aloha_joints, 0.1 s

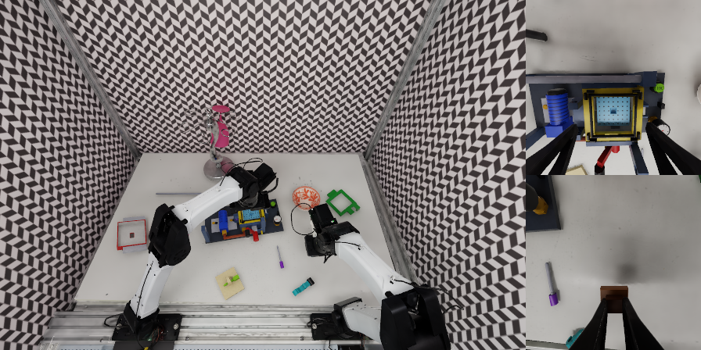R joints 17 69 41 -46 2 11, 227 -241 64, 26 4 -97, 10 -99 -2, 21. L joints -44 129 121 -70 -14 -53, 376 -6 101, 29 4 -96, 17 -98 1, 90. Camera -107 -60 880, 63 0 -77, 0 -100 -1
[-0.776, 2.260, 2.105, -1.223, -0.246, -0.929, 0.99, 0.296, 1.208, 0.720, -0.810, 0.032, 0.189, 0.23]

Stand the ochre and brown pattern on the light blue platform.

[-0.749, 2.219, 2.154, -1.299, -0.238, -0.899, 1.00, 0.308, 1.201, 0.855, -0.947, 0.042, 0.205, 0.11]
